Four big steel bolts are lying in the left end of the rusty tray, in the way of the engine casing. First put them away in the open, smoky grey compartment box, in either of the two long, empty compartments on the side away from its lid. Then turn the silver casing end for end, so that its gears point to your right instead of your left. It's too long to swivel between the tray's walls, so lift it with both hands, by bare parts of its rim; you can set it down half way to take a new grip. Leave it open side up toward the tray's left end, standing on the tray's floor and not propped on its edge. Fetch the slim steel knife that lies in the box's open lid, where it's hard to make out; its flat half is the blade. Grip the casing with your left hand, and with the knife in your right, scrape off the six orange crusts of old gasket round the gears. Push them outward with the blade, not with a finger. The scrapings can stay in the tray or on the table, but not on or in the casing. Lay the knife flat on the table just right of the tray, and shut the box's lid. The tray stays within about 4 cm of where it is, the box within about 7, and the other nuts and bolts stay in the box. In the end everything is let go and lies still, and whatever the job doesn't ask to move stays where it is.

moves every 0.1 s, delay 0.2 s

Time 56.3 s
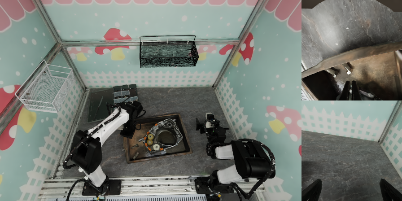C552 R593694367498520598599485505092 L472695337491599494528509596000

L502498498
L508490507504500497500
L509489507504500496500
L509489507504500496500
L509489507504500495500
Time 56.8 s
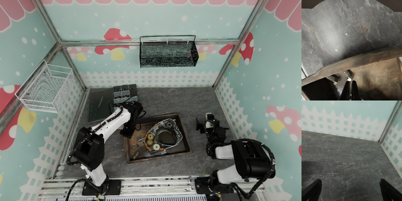C552 R593694367498520598599485505092 L469698335487599490528513595000

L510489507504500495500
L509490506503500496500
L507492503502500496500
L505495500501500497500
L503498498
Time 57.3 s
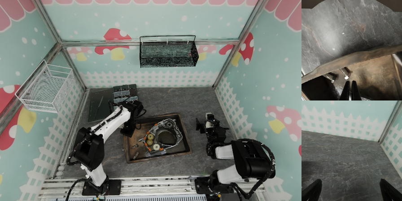C552 R593694367498520598599485505092 L471696337489599494528509596000

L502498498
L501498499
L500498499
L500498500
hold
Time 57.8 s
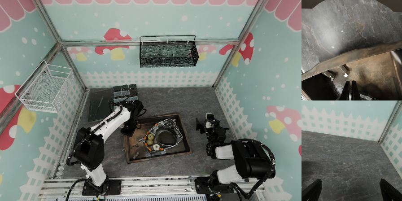C552 R593694367498520598599485505092 L471696337491599493528509596000

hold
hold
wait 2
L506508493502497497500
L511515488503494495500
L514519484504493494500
